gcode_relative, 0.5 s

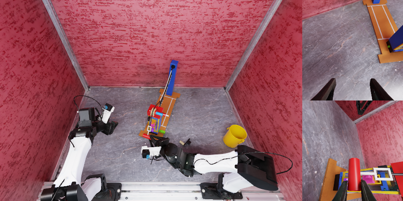R 218 49 157, 74 62 -27, 47 -18 87, 19. L 307 272 182, 66 -36 -66, -47 -88 1, 54. Camera -127 61 893, 64 -1 -77, 0 -100 1

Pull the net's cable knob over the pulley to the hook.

T1 G91 G1 X16.5 Y-6.1 Z-28.5 A-3.9 B-9.2 C0.3 S0.0
T2 G91 G1 X0.0 Y0.0 Z0.0 A0.0 B0.0 C0.0 S53.4
